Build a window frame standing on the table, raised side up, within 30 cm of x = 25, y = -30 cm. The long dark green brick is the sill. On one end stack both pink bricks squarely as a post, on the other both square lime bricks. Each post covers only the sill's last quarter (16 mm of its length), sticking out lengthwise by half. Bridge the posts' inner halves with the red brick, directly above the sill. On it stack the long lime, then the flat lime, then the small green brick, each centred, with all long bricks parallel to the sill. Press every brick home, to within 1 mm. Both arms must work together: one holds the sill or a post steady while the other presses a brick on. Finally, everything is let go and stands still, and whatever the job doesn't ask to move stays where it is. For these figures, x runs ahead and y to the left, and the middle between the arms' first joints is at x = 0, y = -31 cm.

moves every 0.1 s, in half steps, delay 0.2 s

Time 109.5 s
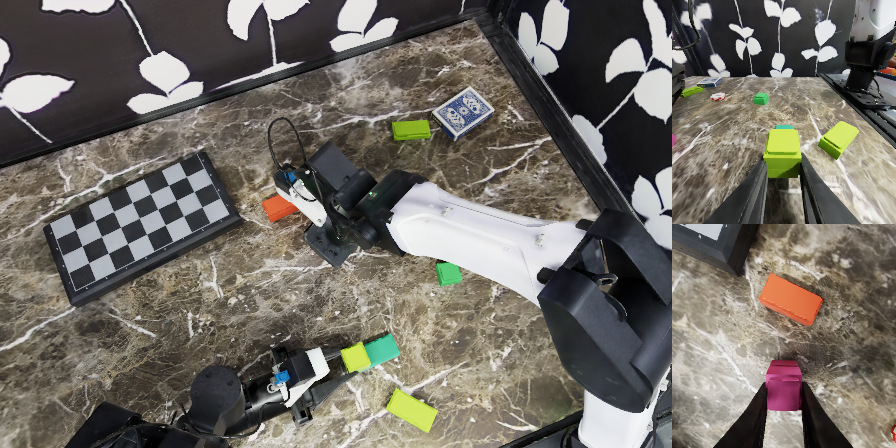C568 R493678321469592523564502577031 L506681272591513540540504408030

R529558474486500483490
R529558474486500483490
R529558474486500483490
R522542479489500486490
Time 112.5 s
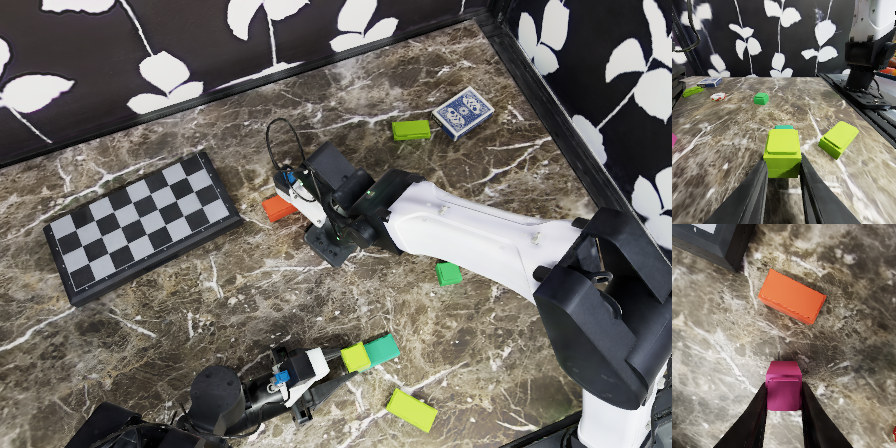C568 R494678321471593521564502577031 L506681272591513540540504408030

R531400450509524509490
R533410436512528512490
R538434429512532512490
R523454458511528509490
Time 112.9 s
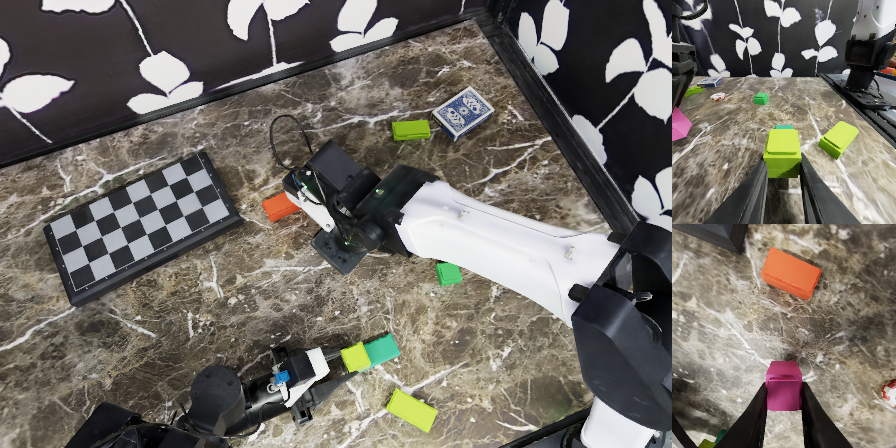C568 R499671314476595519568502573031 L506681272591513540540504408030

R523460464513530510490
R525458463514532513490
R537458446514536513490
R519450467515528515490
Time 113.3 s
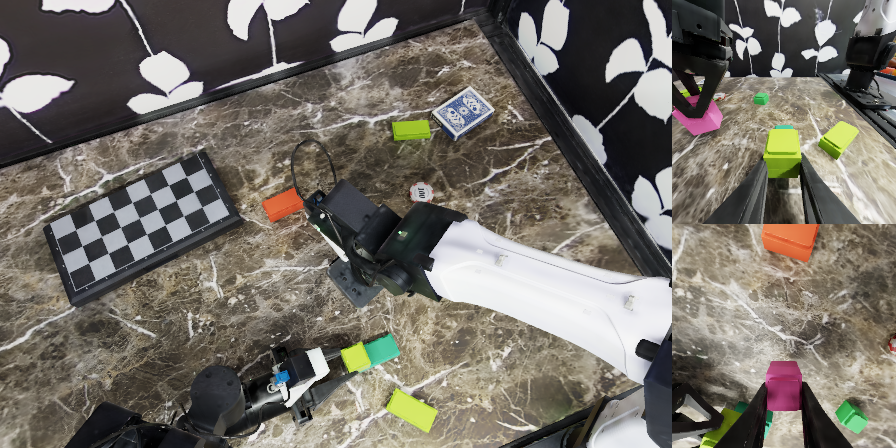C568 R506670303481596521576501565031 L506681272591513540540504408030

R520454470515530515490
R531462465516534514490
R543472451514536513490
R531466465514530513490
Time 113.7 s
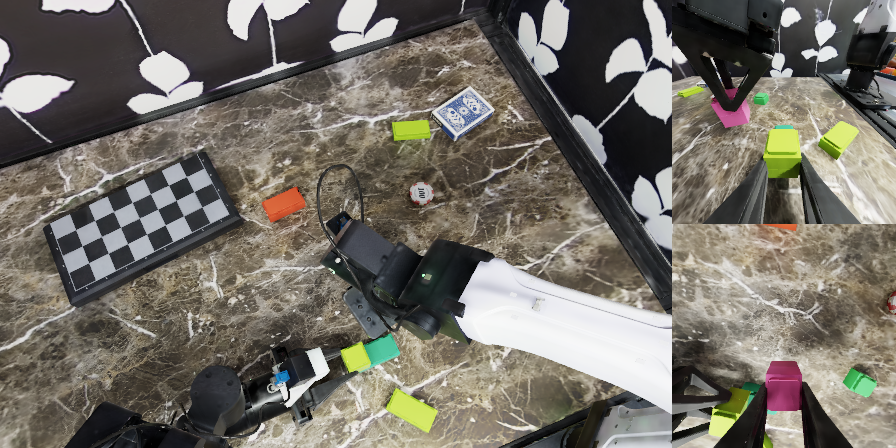C568 R512668294484596525584500555031 L506681272591513540540504408030

R521470477513530515490
R516478483514528513490
R519486478512524512490
R517484481512522512490
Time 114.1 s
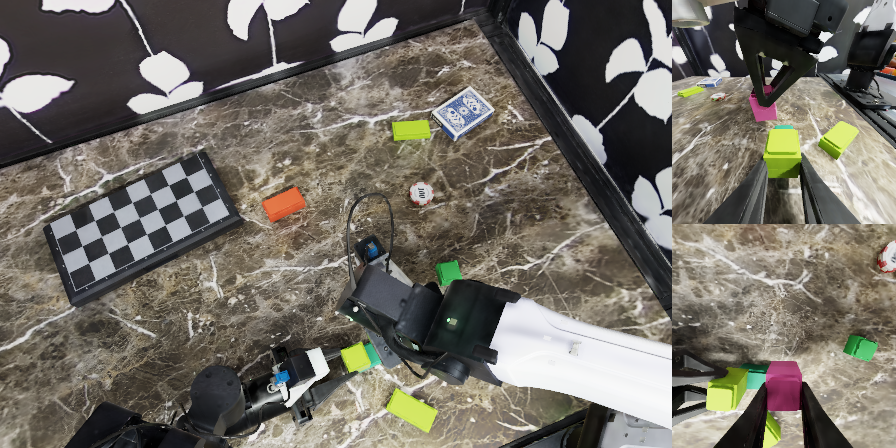C568 R518668286488595528590498544031 L506681272591513540540504408030

R509478491511520514490
R499480497511514514490
R493484501511510514490
R491488500511506514490
